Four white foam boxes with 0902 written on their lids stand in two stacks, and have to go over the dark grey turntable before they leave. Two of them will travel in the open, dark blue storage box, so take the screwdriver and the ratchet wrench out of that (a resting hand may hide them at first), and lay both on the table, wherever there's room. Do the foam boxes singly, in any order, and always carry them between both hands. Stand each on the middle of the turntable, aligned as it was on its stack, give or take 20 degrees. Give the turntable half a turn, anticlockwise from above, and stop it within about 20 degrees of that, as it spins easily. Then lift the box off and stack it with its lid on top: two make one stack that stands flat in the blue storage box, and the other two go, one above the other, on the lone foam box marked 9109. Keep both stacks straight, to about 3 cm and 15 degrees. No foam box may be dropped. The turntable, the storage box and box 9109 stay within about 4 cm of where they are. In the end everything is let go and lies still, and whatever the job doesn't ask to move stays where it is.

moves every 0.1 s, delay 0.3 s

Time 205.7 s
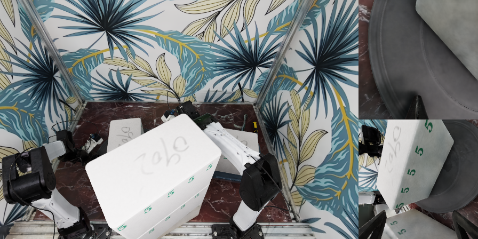C551 R482668352427568501561565544094 L404713358543584534581482444000

L508509444491500505500
L507509451490500504500
L511509451490499503500
L515509450490498502500
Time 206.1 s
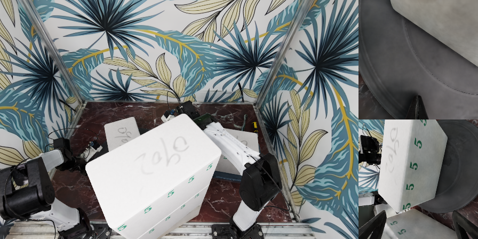C551 R482668352427568501561565544094 L405713347540585534580485442000

L519509445490497502500
L524509445489497502500
L526509446488497501500
L525510450488497501500
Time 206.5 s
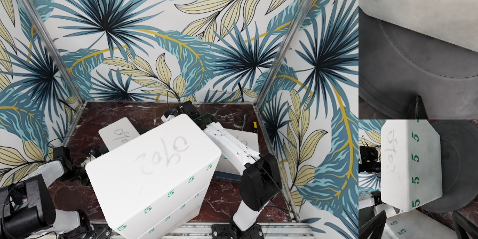C551 R482668352427568501561565544094 L409713337539586534580486442000

L530509458491498500500
L535508464493498500500
L527508472493497500500
L528508478493497497500
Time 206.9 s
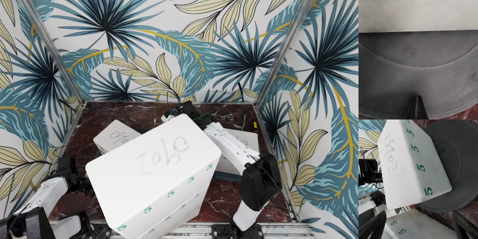C551 R482668352427568501561565544094 L418713325539586533579487440000

L528506485494496497500
L521506488496497498500
L521507491497497498500
L519508494497495499500
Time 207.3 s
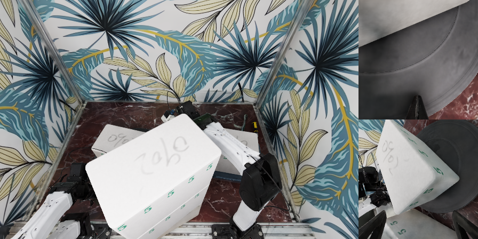C551 R482668352427568501561565544094 L430713318543585529574486434000

L521508493498498500500
L517509493498498500500
L507509493497496501500
L502509491495496501500
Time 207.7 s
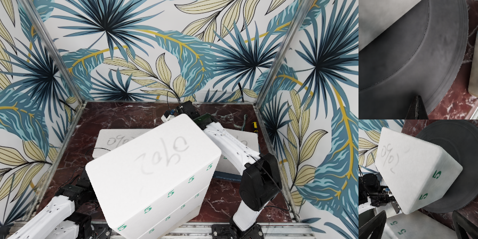C551 R482668352427568501561565544094 L441713316549583526568482429000

R498500502 L499494491495497500500
R496500504500501501500 L499479490495499498500
R496500504 L499475491496499498500
R496501503 L502463495499499494500
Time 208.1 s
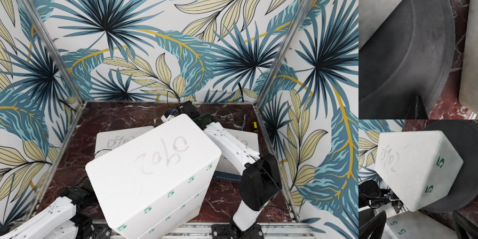C551 R482668353427568501561565544094 L446713315551582526567482428000

R497501503499502501500 L504456497500499491500
R497501503498502501500 L504453497500499490500
R497501503498502501500 L503451499500498489514
R496502502498502501500 L503451500500497489512
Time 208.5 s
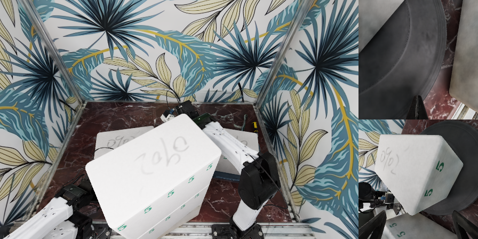C551 R481668354426567502561565545094 L445707313552582525566480428000

R496501502498502501500 L503450502501497489509
R496500502498502502500 L503448503502496488516
R495501501498502501500 L502447505502495488516
R495502501497502501500 L501447506502495488509
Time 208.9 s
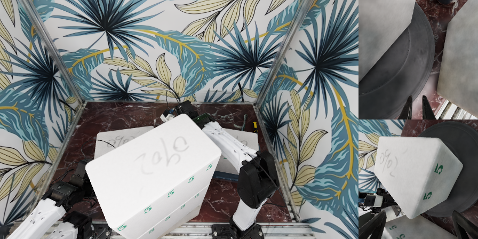C551 R481669355426567503561566544094 L446693315558576529567476430013

R495502500497502501500 L500448507502495487518
R494502500497502501500 L499449508503494487518
R494501500498502502500 L498450508503494487509
R495501499 L501461504503497489500
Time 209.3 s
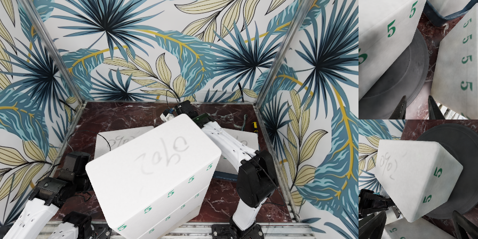C551 R480670356425566503561567542094 L445678319563569535568473432032

R494502498 L498462509505496489519
R494504497497500501500 L495463513506495489519
R494505497496500500500 L491456519509492488509
R495505497496501500500 L494459516509495489500
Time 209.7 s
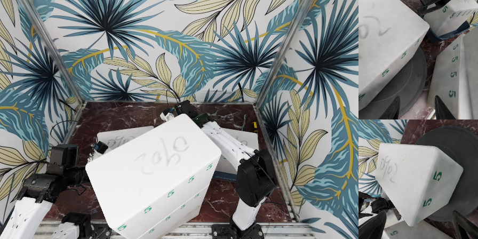C551 R479669357424565505561568541094 L444666323566562542570469436049

R494503497497501501500 L488464519510493489518
R493501497 L481470524511490488518
R493501497 L480474523511490488509
R494503497497501501500 L478475523512491489514
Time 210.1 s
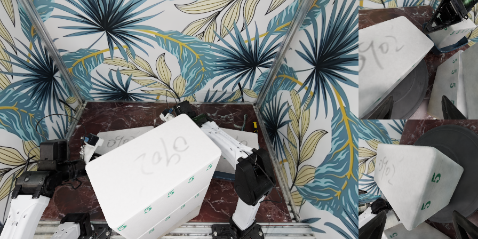C551 R478671358425566504561568540094 L440658329566555551573466441067

R494504498496501501500 L476479522511491488514
R494505498496501501500 L475482521510491489508
R493505498497501501500 L473488520510491489500
R492504497497501501500 L471490519511491489500
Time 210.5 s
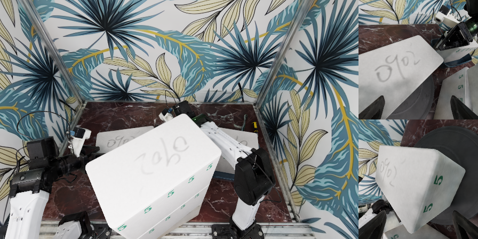C551 R477671358424565505561569539094 L431654337563545564578463449090

R492503497497501501500 L469492518510491490500
R493506496496500501500 L474502515507493489500
R493508496495500501500 L480511513505494489500
R493508495495500501500 L485516509504495489500
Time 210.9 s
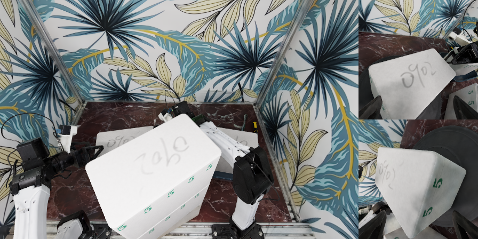C551 R476671359424564505561570537094 L421655343556536574581457459093

R492508494495500501500 L496519507502498489500
R492507492495500501500 L503517505502500489500
R493507492495500501500 L508513503503502490500
R494507493495500501500 L510509503503503494500
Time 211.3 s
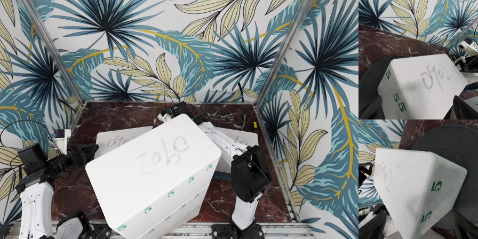C551 R475673359424564504561571535094 L413664347554531578578446468093

R496507493495500501500 L512504503504503498500
R496508493495499501500 L511500503504504500500
R496507493496499501500 L508500502504502501500
R497503493497499501500 L504493503505501502500
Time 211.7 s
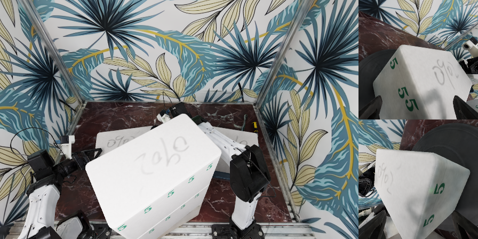C551 R473674360423564504561571534094 L415673348556529578572437471093

R498498493499499501500 L503487502506501503500
R499494493500498501500 L502482502508502503500
R499490494501498502500 L501479501509502504500
R499490494 L501479501509502504500
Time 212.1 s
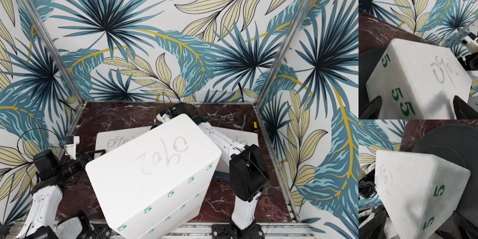C551 R473674360423563504561572534094 L418675348559528576571437468093

R499490494 L501479501509502503500
R499490494 L501481502508502503500
R499490494 L501481502507502503500
R499491494 L501481501507502503500
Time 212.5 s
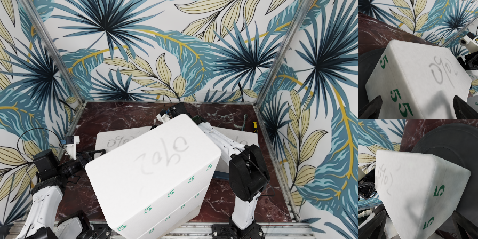C551 R473674360423563504561572534094 L418675348559528576571438467093

R499491494 L501482501507502503500
R499492495 L502485500506502502500
R499495496 L502491500504502501500
R500499498 L501496500
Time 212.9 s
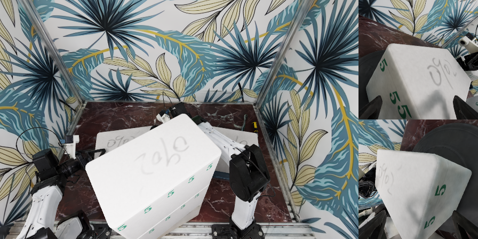C551 R473673359422563504560572534094 L418673349559527576572440465093

L500498501
R501502500
R500502500
hold
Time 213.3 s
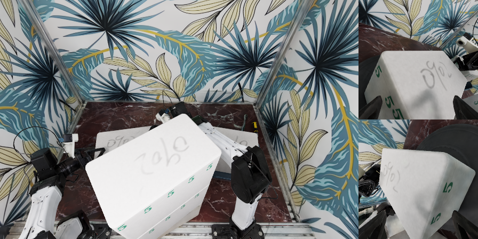C551 R473671358421562503559573536094 L418670348560524576572442462093

hold
hold
hold
hold
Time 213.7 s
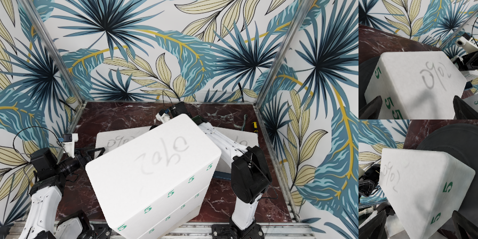C551 R473671358421562503559573536094 L418670349560524576572443461093

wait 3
R500506508502502499500 L497507495496496498500
R500510516503503499500 L494513490492492497500
R494511506504501497500 L506513486492499495500
R488512495503498496500 L517514485491505493500
R488511492502497497500 L517515488491507493500
R490508494500497499500 L514514489492506493500
R494506500500498501500 L510511491494504494500
R492503498499497503500 L511509490494505493500
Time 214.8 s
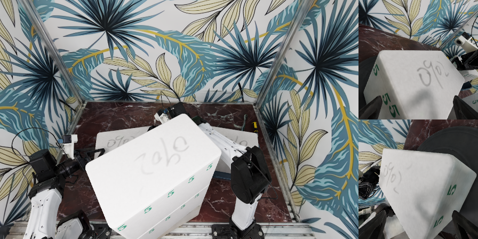C551 R470671357422562504558571539094 L420669347561524576572442461093

R487495495500495506500 L515506488495508492500
R481487491501492509500 L519502486496510491500
R478477490503491512500 L521496485498512492500
R475467488505490514500 L522490485501514492500
R475458489506490515500 L522483485502514492500
R475450489507491516500 L522476485503514493500
R476443489507491516500 L522470485503513493500
R477438490507492517500 L522465486503512493500
R478432490507493517500 L523460486503511493500
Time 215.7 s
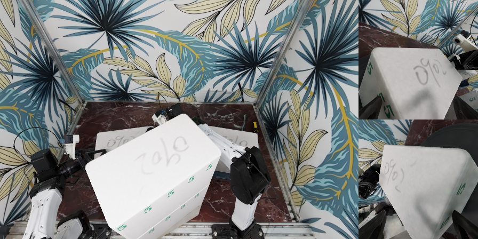C551 R470671356422562503558571539094 L421669346562524575571441461094

R481429490507494517500 L524457486502511493500
R485422490508496517500 L526454487502511493500
R485429490508495516500 L525464487501512493500
R488426491508496516500 L526463487501511493500
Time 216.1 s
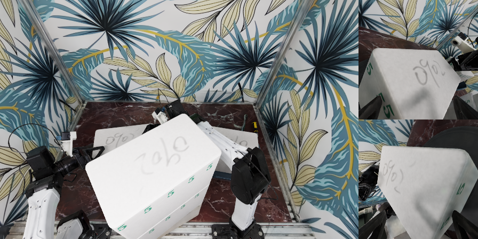C551 R469666357422562504559572537094 L421662346561523576571441461094

R492424492508497517500 L530460489500511493500
R497419492508498517500 L534453491500512494500
R493427491509496517500 L530460490502512494500
R496425490509497517500 L532461491502512494500
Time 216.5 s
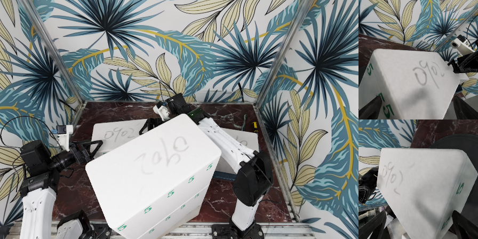C551 R471656357422562508560572535094 L422652347561522576570441460094

R499427490509498517500 L535463492501512494500
R506426491508500516500 L542454495503513495500
R509422491509500517500 L545446495506514495500
R511422490510500518500 L547446495507514494500
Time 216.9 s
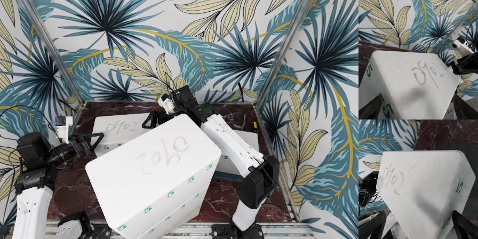C551 R476646358422561513561572532094 L427642348562520576569441459094

R512426488509499518500 L548449495507514494500
R513431487509498518500 L550451495507514493500
R513433487509498518500 L551450495508514493500
R513435487509497518500 L552450494508514492500
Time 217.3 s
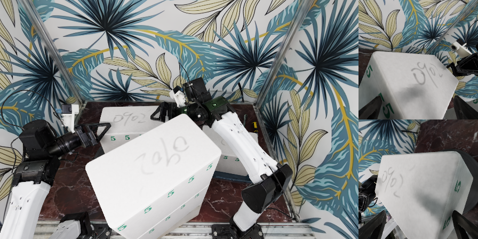C551 R485635359423560522564573526094 L436630351566518573567441454094

R512436487509496517500 L552450493508514492500
R501443487510493517500 L541457490508513492500
R501447486510492516500 L542458489509513492500
R504449485509492516500 L546457488509513491500
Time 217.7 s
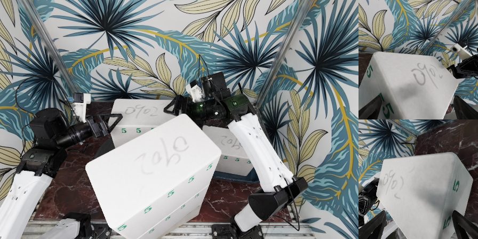C551 R498626359425558532565573519094 L448622354569517570564440451094

R500452486509491516500 L542460488509513491500
R502449485510491516500 L544457488509514491500
R504449483511491516500 L546455487509514490500
R499452483511489516500 L542457486509513490500
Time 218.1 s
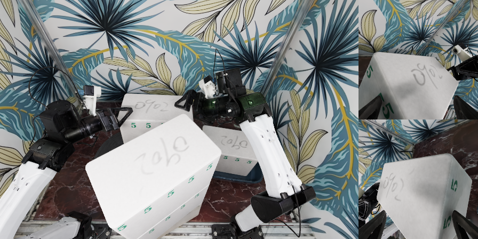C551 R507621360428557539566574514094 L458617356572516568562440449094

R502452482511490516500 L546459485508514490500
R504452482511490516500 L548459485508513489500
R498455483510488515500 L543461485508513490500
R501455483511489515500 L546462484508514489500
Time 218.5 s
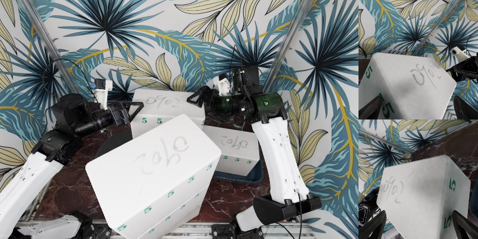C551 R517617360431556546566574509094 L467612358574514566559439447094

R502456481511489515500 L549461483508514489500
R497460482510488515500 L544462482508514489500
R500460482510489514500 L548462482508514489500
R502459481510489515500 L551461481507514488500
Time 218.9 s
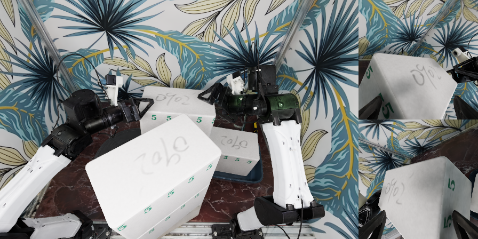C551 R526613360434554552565576505094 L476609359576513564557439445094

R496462482510488515500 L546461480508514488500
R499464483510489514500 L549464480507514488500
R500465482509489515500 L552465480507514488500
R495466482509488515500 L547464478507514488500
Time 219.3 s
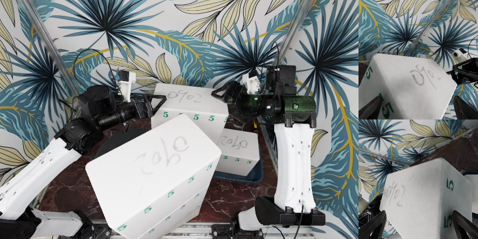C551 R537610360438552559564577500094 L486606360578512562555438443094

R497466483510489514500 L550466478507515487500
R498468483509489515500 L552467477506515487500
R493468483509487515500 L547466476507515487500
R497472485509489515500 L551468475507515487500
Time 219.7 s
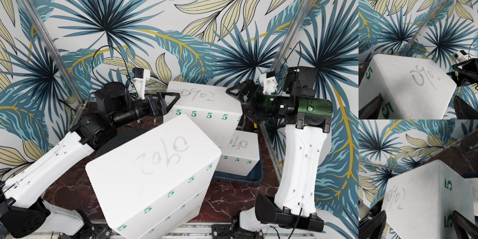C551 R547608360443550565563578495094 L496605361579511560553438442094

R499477487508489516500 L554470474507516487500
R494480488507488516500 L548467473507515487500
R496481489508488515500 L552470471507517486500
R497482489509488515500 L554472468508519486500
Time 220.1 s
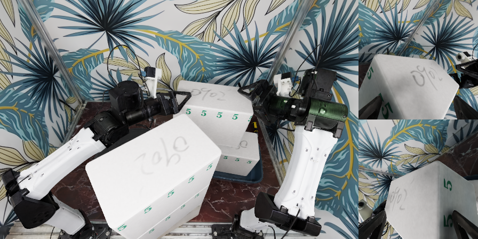C551 R556605358448547571561579492094 L505605362580509559551438440094

R492482490509487516500 L548468466508519486500
R492485492510487514500 L549478465508519487500
R491486494512486513500 L549485462507520488500
R492483494514486513500 L551487461507521487500
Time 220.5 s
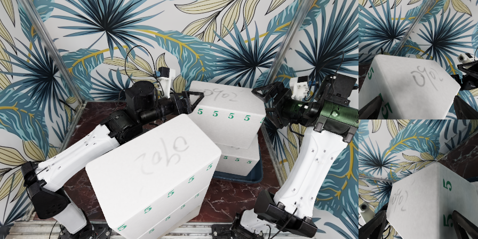C551 R567605357454545576560580489094 L516606363582508556548438438094

R495491494514487512500 L551494460508522487500
R494497494514487512500 L549498460509523486500
R485492493513486512500 L540491459509522487500
R480494493513485512500 L531489459509521486500
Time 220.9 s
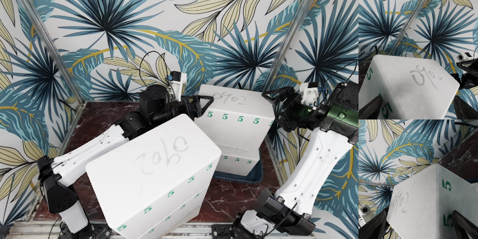C551 R575609357457544579558580487094 L524611364584508553546438437094

R477497493513485511500 L522486459511519486500
R473502492512485513500 L518487458511519486500
R471502493510485513500 L516487458510518486500
R469494493511485513500 L515479459510518486500
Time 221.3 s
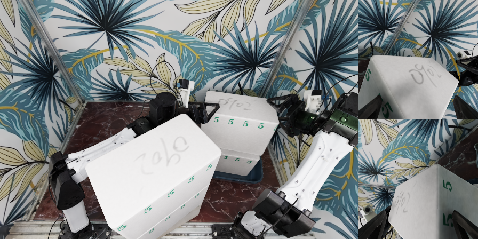C551 R581617357457543579558581487094 L530620365586507550543437435094

R468488493512485513500 L515480459509518488500
R471490493508488514500 L515494463503516493500
R475494494503490515500 L516508467499515498500
R476493495502491516500 L516508467498515499500
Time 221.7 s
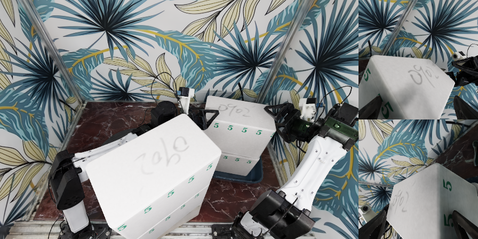C551 R582626357456543579559580489094 L530626364587503549540438432094

R483499496499494514500 L511515477495511502500
R489503498497497513500 L507521485494507504500
R493506498495499511500 L504524490493504506500
R497504498496500510500 L499522493492503506500
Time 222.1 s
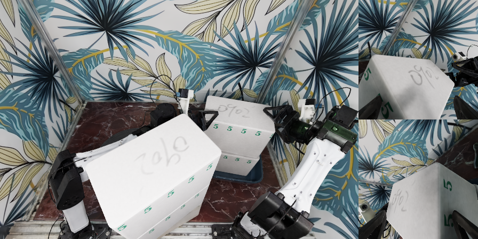C551 R582627357456542579560579491094 L530627364587501549539439431094

R501503498496500510500 L495519495492502506500
R503501498497501509500 L491517497493501506500
R505500499497501508500 L489515500493500505500
R506500500498501506500 L488512501494499504500
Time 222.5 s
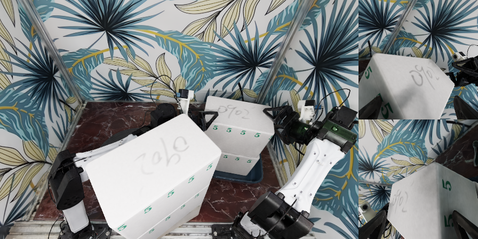C551 R582627357456543579559580489094 L530628364587503548540439432094

R505500500498501506500 L487509501495498503500
R509498499499502505500 L484503502496498502500
R512495499500503504500 L481497502497498501500
R511496500500502504500 L483495502497498500500
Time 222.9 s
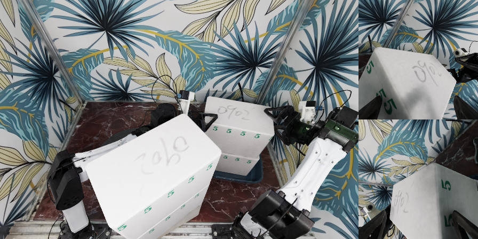C551 R582627356455543578556582488094 L530631364588507547540438433094

R507499500500501504500 L486497501497498500500
R503501501500500504500 L490501500497498501500
R503502501499500504500 L492503499497498501500
R504502501499500504500 L492503500497498501500
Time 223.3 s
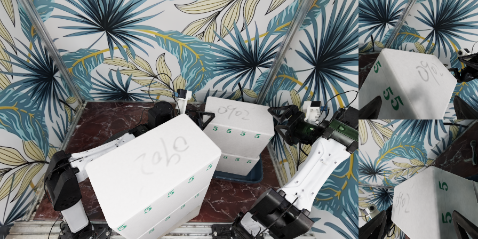C551 R585625356457542580555582487094 L527630364588508547541438433094

R504502501499500504500 L492502500497498500500
R503502501 L492501500498498500500
L494500501
L496500502
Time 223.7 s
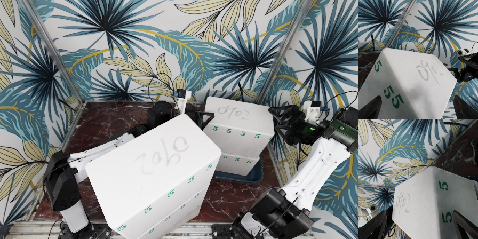C551 R585625356456542580554583487094 L527630364588509547541437434094

L499501502
L500502502
L500502501
hold
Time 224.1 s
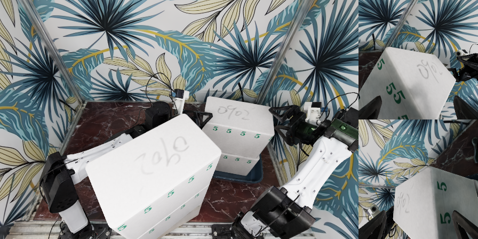C551 R585626356455541579552584486094 L525630364588509547542436435094

hold
hold
hold
hold
R502489496501502502500 L488496503499501501500
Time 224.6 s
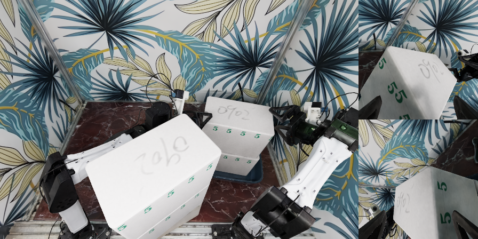C551 R585626356455541579552584486094 L525631364587510548542436436094

R504478492501505504500 L475493505
R506470491503506503500 L465486509
R503471491503505503500 L466481507501501499500
R502477493502504503500 L475480504
R503483495501504504500 L483486500501503499500
R501491497500503504500 L492495498500503500500
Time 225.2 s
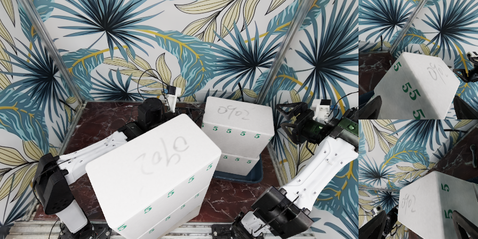C551 R588618354459538583553584487094 L517628368585511551545436438094

R501493497500502503500 L494496498
R501493497500502502500 L494495499
R502491497 L492494500500502500500
R501492498501502501500 L492492500501501499500
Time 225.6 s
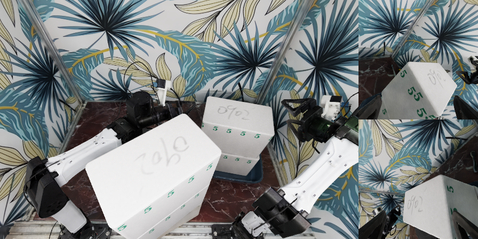C551 R589612352462535586552584488094 L510624370585508552544436437094

R501494499 L493490498
R501495499501502501500 L494490498
R501493498 L494491499501502499500
R501494498 L495493499
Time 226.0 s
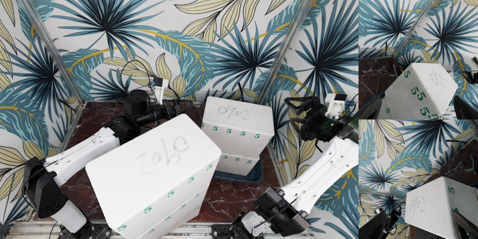C551 R590610352464535587553584489094 L507623372585508552545436438094

R500494499 L498494498
L500493496
L501493495
L500493496
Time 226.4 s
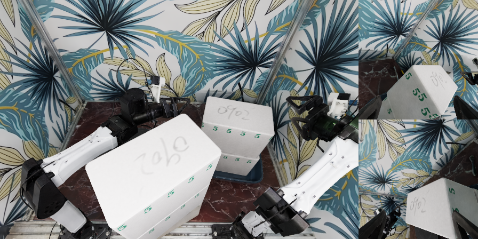C551 R590608351465534588554584489094 L505622373584508553545436438094

L501492496
L501492496
L500492496
L500492497
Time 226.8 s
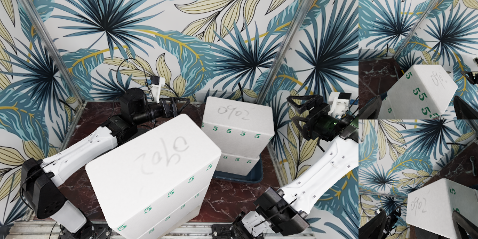C551 R590607351465533588553584489094 L505622373585508553545436438094

L500493498
L500495500
hold
hold
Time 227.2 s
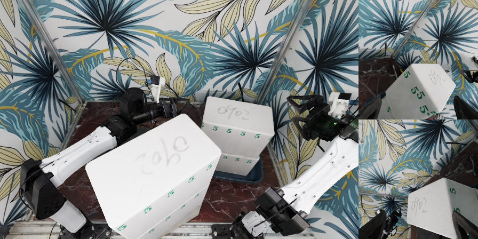C551 R590607351465533588552585488094 L505621372586508551544436437094

hold
hold
hold
hold
